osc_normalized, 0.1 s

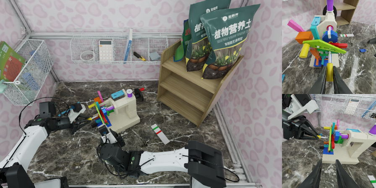R 218 105 195, 85 46 -27, 50 -86 9, 34. L 299 214 179, 43 -75 -51, -87 -50 0, 13. Camera -122 -55 879, 64 0 -77, -1 -100 -1

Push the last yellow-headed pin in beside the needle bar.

[-0.009, 0.001, -0.018, 0.008, 0.012, -0.010, 0.28, -0.001, 0.000, -0.002, 0.000, 0.000, 0.000, 1.00]
